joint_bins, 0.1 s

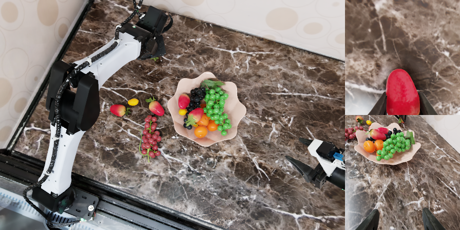R joints -20 94 62 -47 -57 -87, 340 -280 151, 39 75 -53, 92 -37 14, 57. L joints -9 144 118 -40 -11 -38, 575 235 21, 44 11 -89, 48 -87 13, 37. Camera 156 14 748, 27 9 -96, 33 -94 0

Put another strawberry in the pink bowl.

128 128 128 128 128 128 156 128 128 131 124 128 128 91
